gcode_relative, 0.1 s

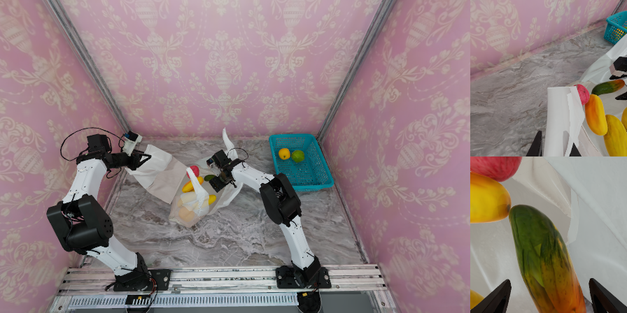R 410 26 41, 30 30 -91, 70 -72 -1, 80. L 436 334 222, 62 -57 -54, -61 -78 11, 18. Camera -110 -45 880, 63 -1 -77, -1 -100 0

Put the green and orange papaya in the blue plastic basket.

T1 G91 G1 X-0.5 Y0.1 Z0.2 A0.0 B0.0 C0.0 S74.4
T2 G91 G1 X0.0 Y0.0 Z0.0 A0.0 B0.0 C0.0 S13.9
